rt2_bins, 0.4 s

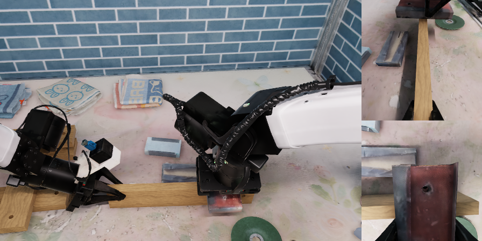R 235 -103 77, 36 -3 -93, 1 -100 3, 62. L 243 101 46, 3 -87 -49, -100 -3 -1, 18. Camera -124 1 561, 75 -4 -66, -3 -100 3

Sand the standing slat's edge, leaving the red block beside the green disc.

0 129 88 128 128 127 127 196 128 128 128 128 128 128 255
